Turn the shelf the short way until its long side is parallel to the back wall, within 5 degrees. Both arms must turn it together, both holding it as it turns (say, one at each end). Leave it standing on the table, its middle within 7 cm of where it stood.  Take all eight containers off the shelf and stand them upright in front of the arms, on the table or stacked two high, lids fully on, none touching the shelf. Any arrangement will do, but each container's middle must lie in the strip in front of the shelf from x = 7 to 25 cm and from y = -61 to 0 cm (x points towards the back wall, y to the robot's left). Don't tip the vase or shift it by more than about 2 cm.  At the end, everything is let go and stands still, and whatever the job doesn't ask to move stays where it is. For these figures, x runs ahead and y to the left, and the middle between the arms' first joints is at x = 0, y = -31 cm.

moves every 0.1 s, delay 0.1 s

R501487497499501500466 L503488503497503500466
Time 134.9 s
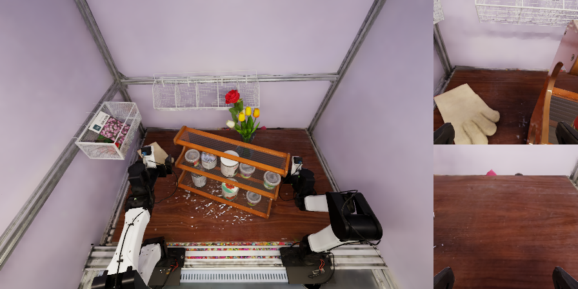C550 R598706381502536593600501498093 L439665369505524597600495496093

R502475495499502500466 L506475505493506501466
R503453492499503500482 L513455511488510502482
R505439491498504500500 L519444513486515503500
R506436488495505500500 L527453516481518504500
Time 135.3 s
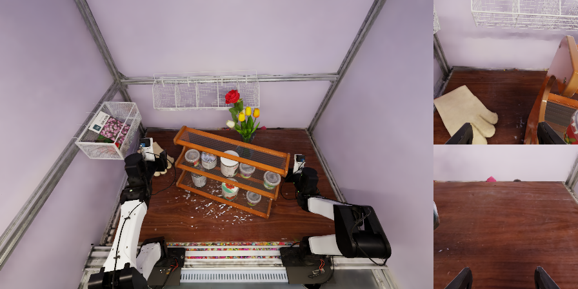C550 R599696379503534594600501497060 L440655373509530595600495493060

R506444483491506500500 L534471516476519505500
R505462481487506501500 L537493515476518505500
R504473481486506501500 L534505511478516505500
R504478482486505501500 L530510509481513505500
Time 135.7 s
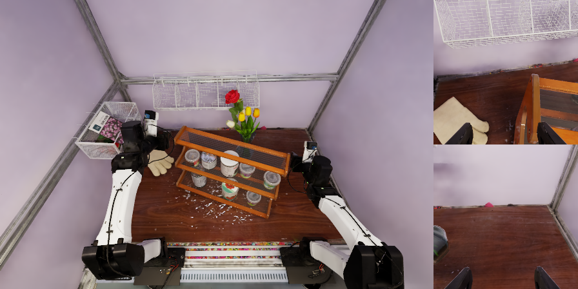C550 R600671377507532595600501493060 L449640382521545587597497478060

R503488486489504500500 L521507504487509503500
R503480487492504500500 L517505503491507503500
R503474486494504500500 L514505502493506503500
R504460486495504501500 L515501508495506503500
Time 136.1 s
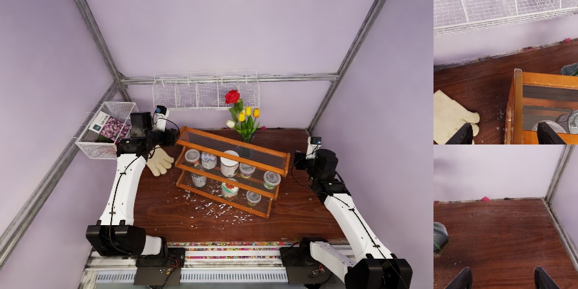C550 R601665373510540591599500489060 L456643385527557577595496470060

R503467489498504501500 L511500507497505503500
R501468486497504501500 L505500503498503502500
R499472484495505500500 L502498499
R498462482494506500500 L501495500
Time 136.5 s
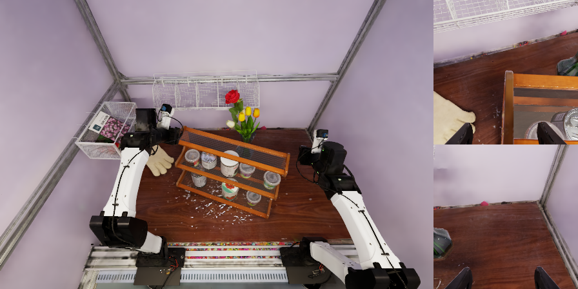C550 R601654371512541590599501487060 L459644386529561573594496466060

R500470487496505500500 L501494501
R494481483494507501500 L501494501502502502500
R487490478491508501500 L501496501
R480483474491509501500
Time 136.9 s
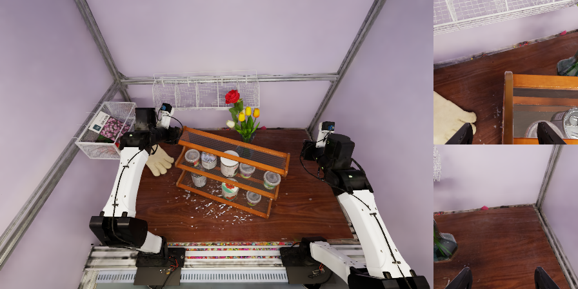C550 R598642367514543589599501484060 L459643386529561574594497465060

R480484471493512501500
R480494470492515500500
R479506469491516500500
R492508477492515499500
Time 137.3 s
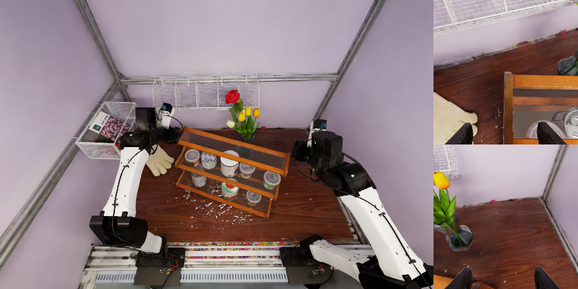C550 R585636360514548587598503482060 L459643387529561574593498465060

R498508479495516498500
R500506481497515498500
R493504482498512499500 L501499500500500501500
R495503485499511499500
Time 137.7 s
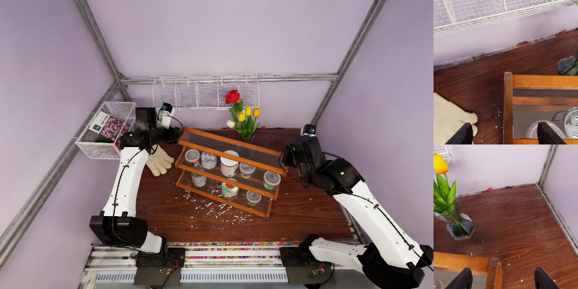C550 R579640355521554582597501474060 L459643387529561574593498464060

R499502487499511499500
R504499490500509498500 L499501500
R505498492501508498500 L498502500
R504498492501506498500
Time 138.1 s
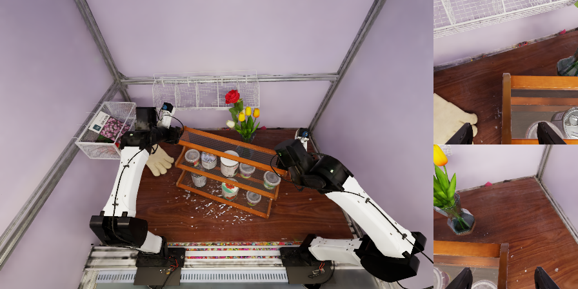C550 R575641352525556579595501469060 L459643387529561574593498464060

R501498492501505498500
R500498493501505498500
R500498494500505497500
R501497494500505497500
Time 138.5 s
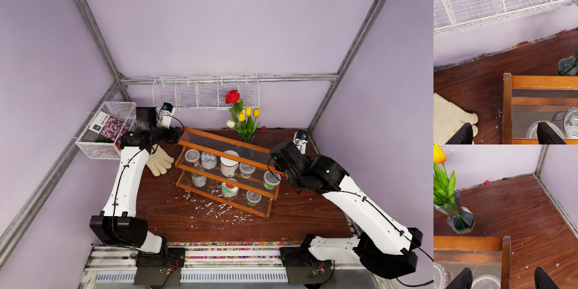C550 R573642350526557578594502467060 L459643387529561574593499464060

R504496495501504497500
R506496496501504497500
R508495497502503497500
R507495497502503496500
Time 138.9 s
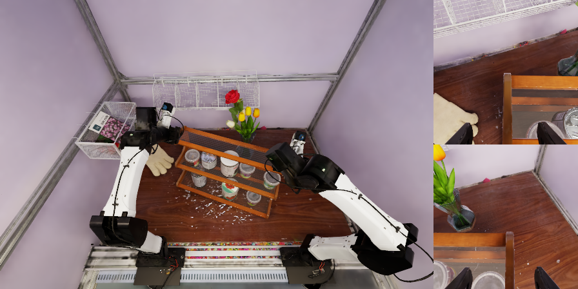C550 R572643350527558577594502465060 L459643387529561574593499464060

R507495498502502496500
R507495498501502496500
R506496498501502497500
R504496499
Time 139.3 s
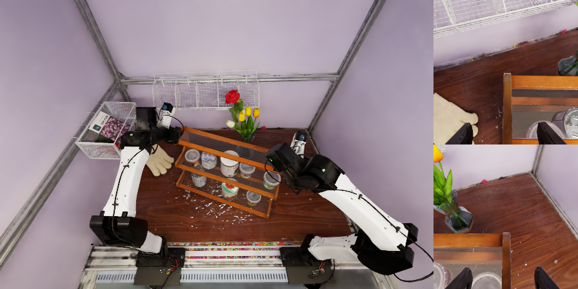C550 R573642349529556577593501464060 L459643387529561574593499464060

R502499500
hold
hold
hold
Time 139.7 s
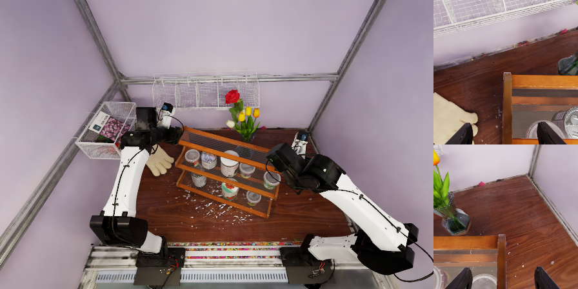C550 R574641349531555577593500463060 L459643387529561574593499464060

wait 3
R499511504500499500480 L503506505501500500480
R499521507500499500480 L506513511501500500480
R500528509500499501489 L507517516501500500489
R500526509 L508515520
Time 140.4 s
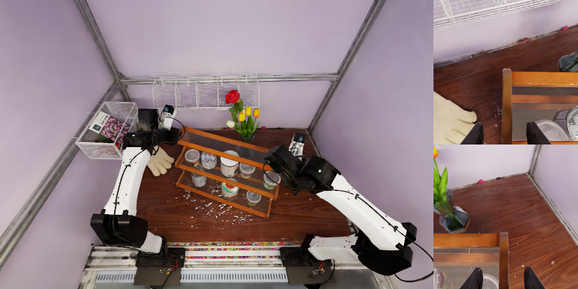C550 R573646350532556577593497463040 L460647387529563572593498464041

R499513507502499504500 L507512521504499500500
R497505504502498505500 L506510519504499500500
R497500503502498504487 L504502514504499499487
R499501501500499503487 L502497510504499499487
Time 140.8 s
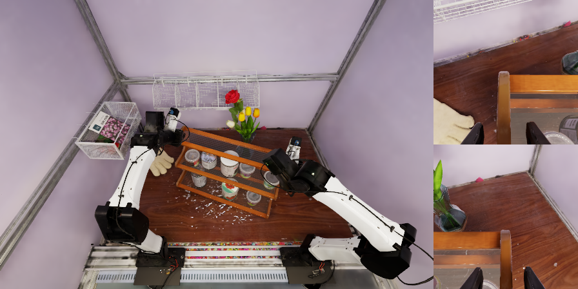C550 R574651352532555577593497463037 L462653392529563572593500463037

R500502500500499503465 L501497506502499499465
R500502500499499503472 L501497505502499499472
R497497502501498503489 L501493505503499498490
R497493503502498502490 L503489506504499498490
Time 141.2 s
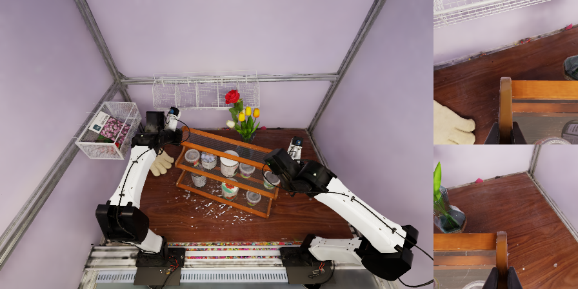C550 R575651352532555577593498463011 L462653393528562573593500464011

R497490507503498501490 L502486506504499498490
R498488510504497501490 L501483506505498498490
R498488517504494501490 L498483503505495498490
R497488523504492501490 L495483501505493498490
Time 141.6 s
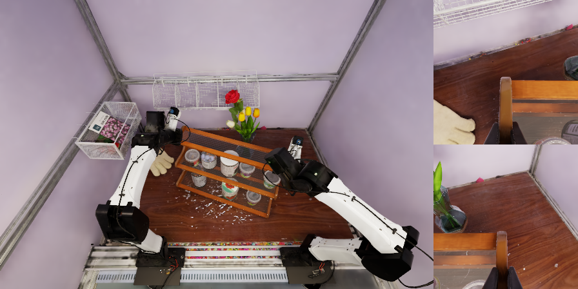C550 R575651352531555577593498464011 L462653393528562573594500465011

R496488529504490500490 L492484497505491498490
R495488534504488500490 L489484493506489498490
R492488539505485500490 L487484488506487498490
R490488542505484500490 L485484485505485498490
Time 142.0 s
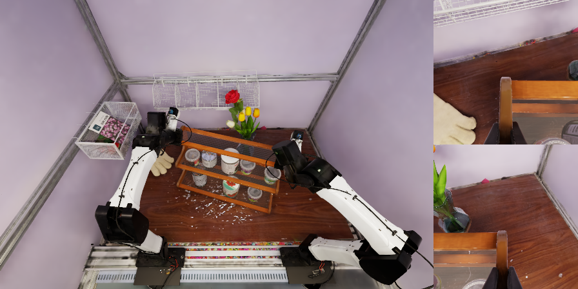C550 R576650359525557578595499470011 L461653392523561575596500471011

R489488545505483499490 L485484483504484499490
R487488546505482499490 L484484481504484499490
R486488545505482499490 L484484480504484499490
R484488543505483500490 L484484479504484499490
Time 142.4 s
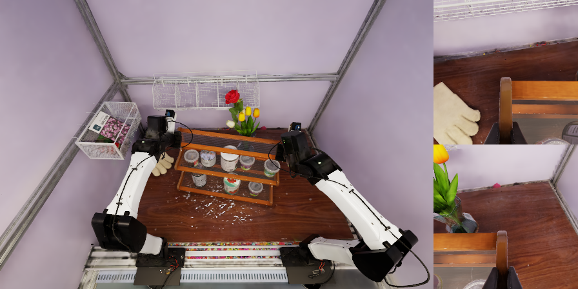C550 R576650370515557581598500481011 L458653389514560578598500482011

R485489532505486500490 L488484484503487499490
R485489528505488500490 L489484485503489500490
R486489527505488500490 L490484485503489500490
R487489524505490500490 L490484486504490500490
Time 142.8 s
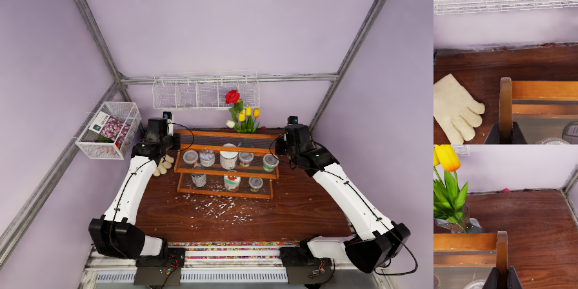C550 R576650378508556582600500490011 L456653386507561579600500491011

R486492520504491500490 L491487485503491500490
R487496516502492500490 L491490485502492500490
R488499513501493500490 L492493486501493500490
R489502510501494500490 L493496487500494500490
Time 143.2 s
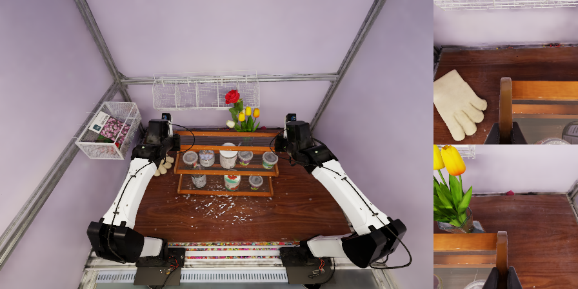C550 R575650381504556583600500495011 L455653384503561579600500496011

R490503508500495500490 L494497488500495500490
R490506506500495500490 L494500488499495500490
R491508505499495500490 L494502488498496500490
R491508505499496500490 L495502489498496500490
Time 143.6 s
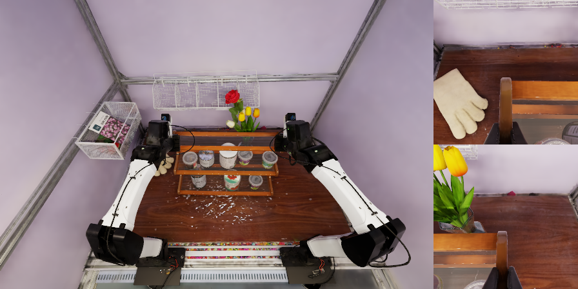C550 R575650382503556583600500496011 L455653384502560580600500497011

R491508505499496500490 L495502490498496500490
R491506506500496500534 L495500490499496500534
R491503507500496500534 L495497491499496500535
R492503506500496500526 L495496492500496500526
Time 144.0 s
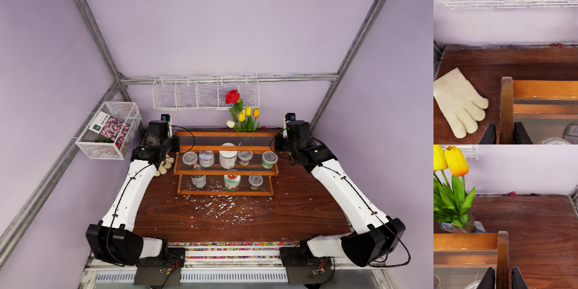C550 R574651382502556583600500497030 L454653383501560580600501498031

R493502505 L498497494
R494500505 L498497494
R495500504 L498497494
R495500504 L498497494
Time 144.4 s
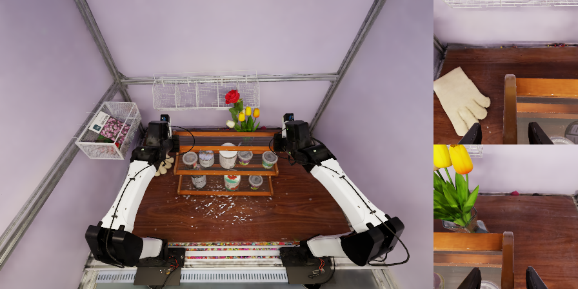C550 R573651382501557582600500499044 L454653383500560580600501499044

R495500504 L498497494
R496500504 L499497495
R497499503 L500497498
R498498501 L500498500
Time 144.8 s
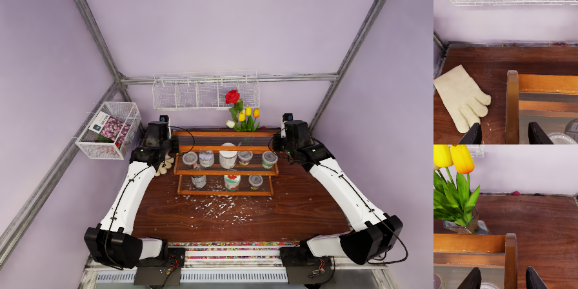C550 R572652383500557582600500500044 L453653381499561579600501500044

R499496500 L500498501
R499496500 L500498501
R499497500 L500498501
R499497500 L500498501
R500497500 L500498501
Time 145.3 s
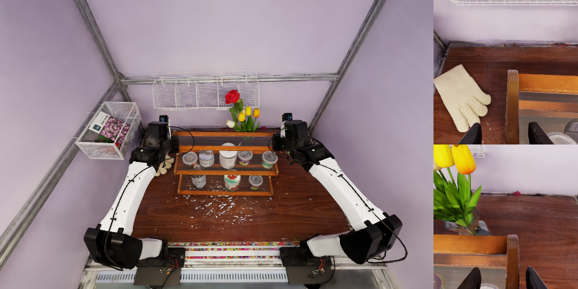C550 R572652384499557582600501501044 L453653381499561579600500501044

R500498500
hold
hold
hold
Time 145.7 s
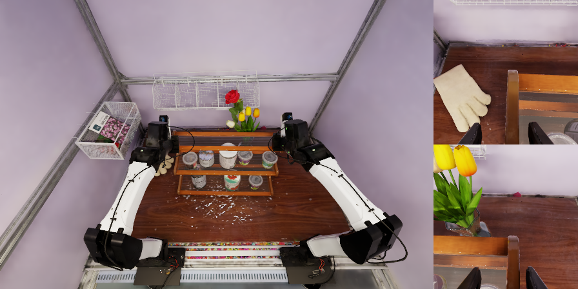C550 R572651384499556583600501501044 L453653381499561579600500501044

L500498501
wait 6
R500494489500500500540 L501492490500500500540
R501488478500500500540 L501486479500500500540
R502485464500501500531 L501484465500500500522
R506484453500502500510 L500486455
